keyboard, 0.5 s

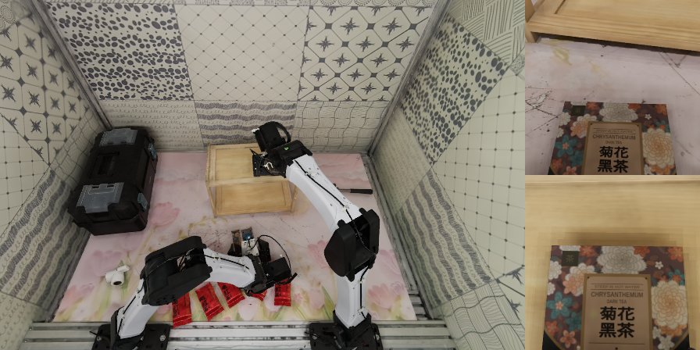R 38 647 556, -6 81 59, 100 1 9, 75. L -42 858 376, -25 45 86, 96 2 27, 92. Camera 882, 1 78 63, 100 -2 0

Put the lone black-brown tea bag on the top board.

R> r5 s2 z11 L> f10
